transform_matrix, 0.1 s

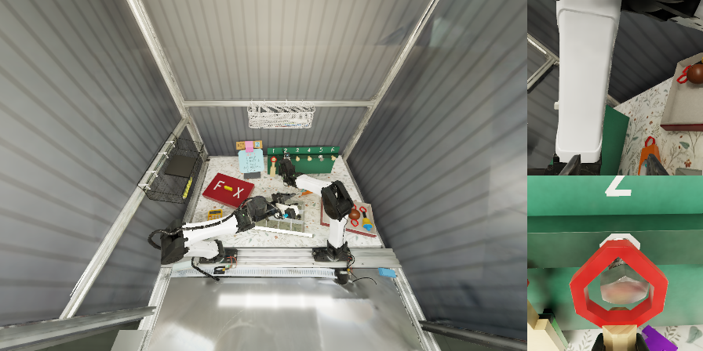R 509 -94 147, 88 -5 -48, -4 -100 4, 16. L 171 -82 305, 39 -92 -3, -64 -24 -73, 44. Camera -147 49 897, 61 1 -79, -1 -100 -2
right matrix: 0.480 -0.037 0.876 0.509 0.015 -0.999 -0.051 -0.094 0.877 0.038 -0.479 0.147; gripper: 0.016
left matrix: -0.667 -0.635 0.389 0.171 -0.305 -0.243 -0.921 -0.082 0.680 -0.733 -0.031 0.305; gripper: 0.044

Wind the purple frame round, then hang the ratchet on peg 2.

right matrix: 0.488 -0.049 0.871 0.508 0.004 -0.998 -0.059 -0.096 0.873 0.033 -0.487 0.139; gripper: 0.000
